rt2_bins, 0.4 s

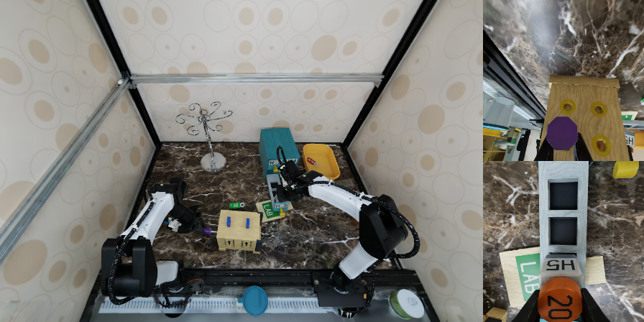R 323 -120 95, 32 13 -94, 10 -99 -11, 36. L 161 217 119, -13 -51 -85, 99 -9 -10, 17. Camera -137 68 883, 65 0 -76, 0 -100 1

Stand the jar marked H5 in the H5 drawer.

0 129 127 126 128 130 128 188 128 128 128 128 128 128 255
